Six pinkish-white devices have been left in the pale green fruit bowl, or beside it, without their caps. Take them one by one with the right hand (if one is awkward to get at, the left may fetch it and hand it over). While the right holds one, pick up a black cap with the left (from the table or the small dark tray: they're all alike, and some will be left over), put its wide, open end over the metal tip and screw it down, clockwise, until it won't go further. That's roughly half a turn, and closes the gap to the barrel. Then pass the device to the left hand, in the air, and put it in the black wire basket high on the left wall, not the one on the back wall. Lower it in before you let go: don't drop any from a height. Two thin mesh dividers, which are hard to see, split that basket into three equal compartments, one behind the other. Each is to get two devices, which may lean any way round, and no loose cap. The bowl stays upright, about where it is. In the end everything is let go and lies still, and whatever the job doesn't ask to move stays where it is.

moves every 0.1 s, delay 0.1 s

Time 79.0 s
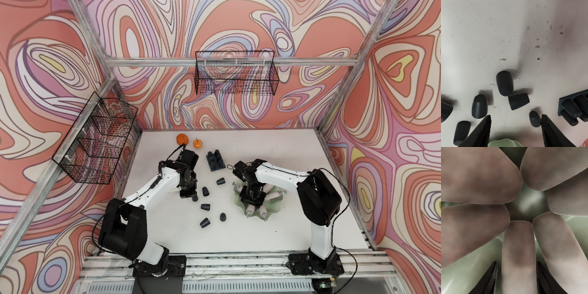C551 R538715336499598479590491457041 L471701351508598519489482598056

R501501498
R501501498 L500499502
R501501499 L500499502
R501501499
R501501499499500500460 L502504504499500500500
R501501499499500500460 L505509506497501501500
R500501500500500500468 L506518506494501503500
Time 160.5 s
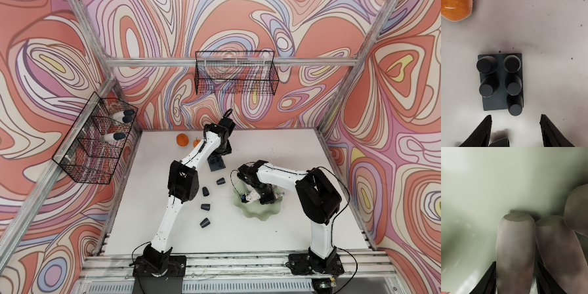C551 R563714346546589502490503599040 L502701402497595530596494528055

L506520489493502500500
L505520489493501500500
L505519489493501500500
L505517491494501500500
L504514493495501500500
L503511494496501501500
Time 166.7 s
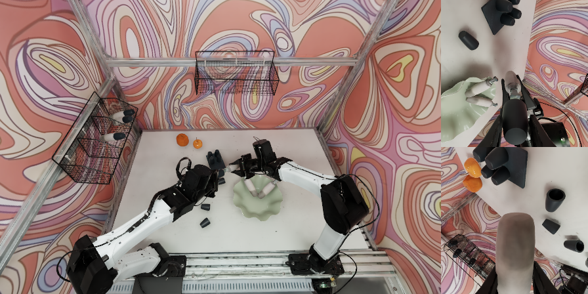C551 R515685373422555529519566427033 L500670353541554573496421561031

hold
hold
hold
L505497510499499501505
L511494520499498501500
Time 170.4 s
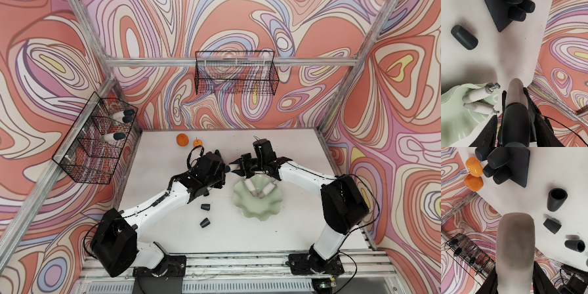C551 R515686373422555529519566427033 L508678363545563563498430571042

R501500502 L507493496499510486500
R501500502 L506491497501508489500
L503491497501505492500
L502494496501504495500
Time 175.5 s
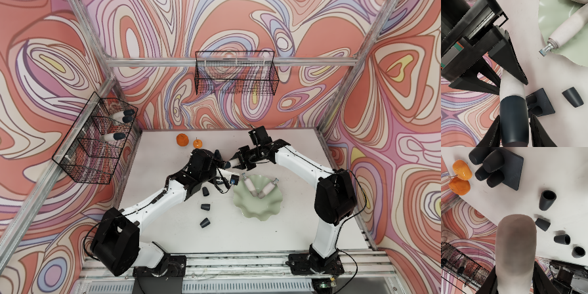C551 R516682375429569516534553423033 L508674368553553566464585461032

R497515488493493499490 L508527483520536536500
R496515489495493498490 L508528483508524524500
R496513490497493498490 L506519484502515513532
R496512491497494498490 L504511485500511508532
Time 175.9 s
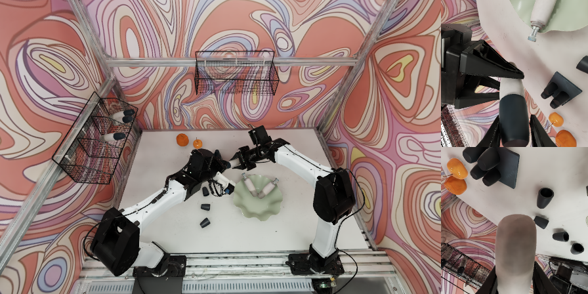C551 R516682375429569514536553423033 L509675368554554565442580482044

R496512491496495498490 L503508487498507505518
R496511492494497499490 L503504491498504502500
R497510493494498499490 L503503492498503501500
R499507495495499500490 L504503493498502500500
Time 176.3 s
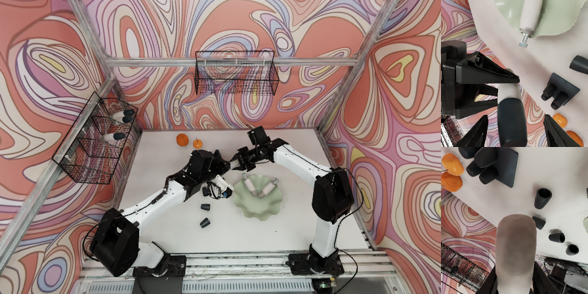C551 R515685373430570510539551423033 L509676366555556562438577485062

R499503496 L503503494498502500500
L503503494
L503504494
L503503495
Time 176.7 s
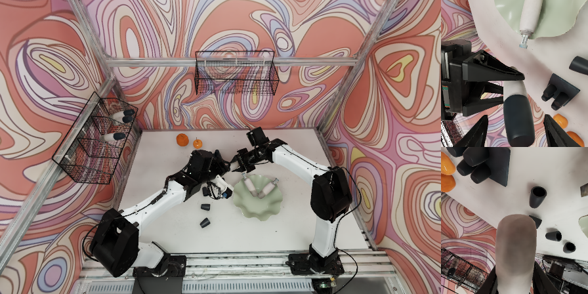C551 R515685372429570508540549423033 L509676365556557561438577485062

L502503497
L500502499
hold
hold
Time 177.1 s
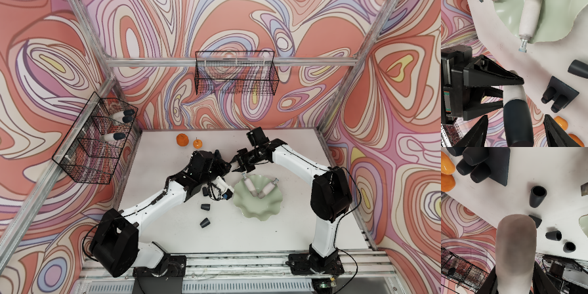C551 R515685372429570508540549422033 L510677364556557560438577485062

hold
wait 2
L504500507
L508500513
L511502516499500501482
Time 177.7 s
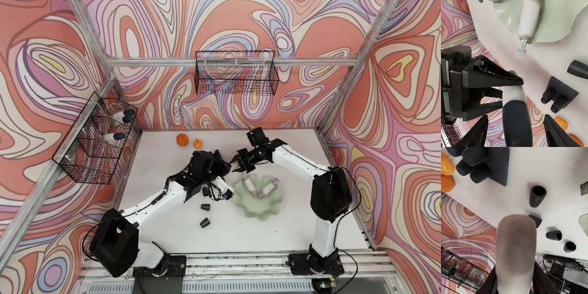C551 R515685372429570508540549422033 L510678365556558559437576484058

L512502519498500501482
L509499515499500500491
L506497510
L502499503500499500460
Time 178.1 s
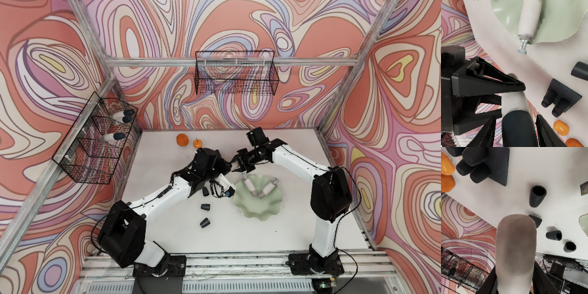C551 R515685372429570508540549422033 L512679367555559558437576483045

L499502500500499500460
L500500501500500499469
L500500501500500499469
R501500501501500500528 L501499501500500499469
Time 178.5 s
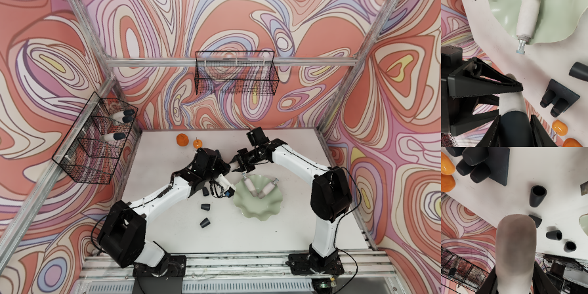C551 R515685372429570508539549422033 L512679367555560558436575483033

R500500500501500500528
R501500501501500500525
L501499502
R502502499 L500498502
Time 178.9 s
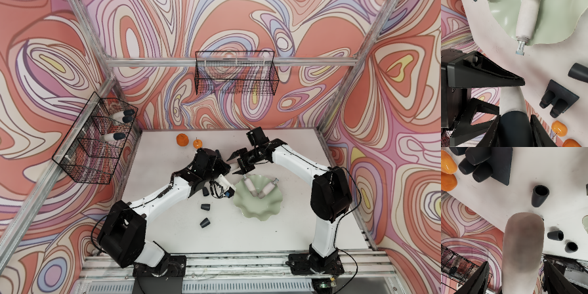C551 R515685373429570509539550423060 L512680367555560558436575482032

R502502499 L500498502
R502501499 L501498502
R511489496502498498500 L501498501
R521478492504495498500 L501498501
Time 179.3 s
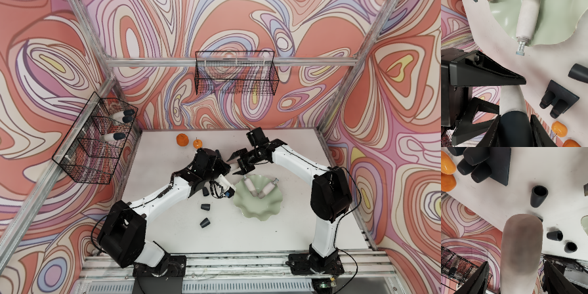C551 R515685372429570508540550423060 L512680367555560558437575482032

R536474491517487489500 L493495492499500501490
R548472492529479482500 L485492482496500502490
R547486489538468474500 L471476472493496500490
R542502485541459468500 L461463465491491497490
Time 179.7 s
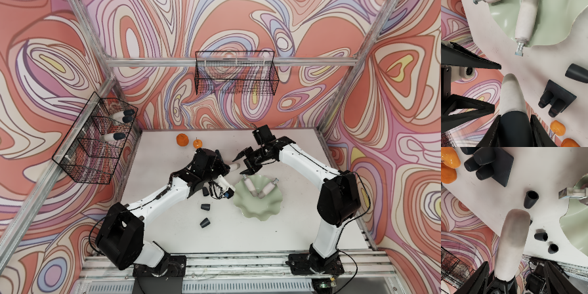C551 R525679370436576513558559443060 L509677363555561557436575481032

R537513484540454464500 L445457472487472490490
R535518484538451461500 L435457480483456485490
R532515486536449461500 L434461491481444478490
R532510489535448461500 L434465499482438474490
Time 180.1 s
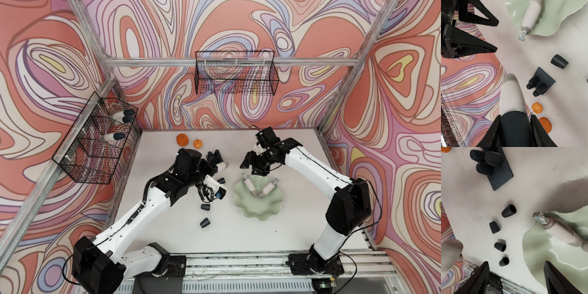C551 R533682365455587519589546500060 L494661356545560566458579456032

R532507491532446461500 L436471501485437470490
R532507491529446459500 L437472501488436468490
R532507492526445458500 L437470501493436465490
R532508491523445457500 L437466500497436464490
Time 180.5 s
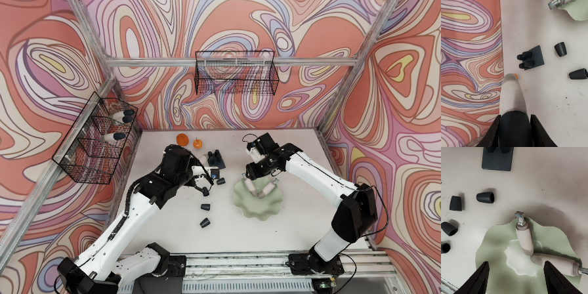C551 R540685361474592528582507557060 L478653356520561577516575436032

R530505494522446457500 L438470503501436465490
R527503497521446456500 L440475506503436466490
R526502498519447455500 L440475505508437466490
R526503499517447454500 L439473503512438466490
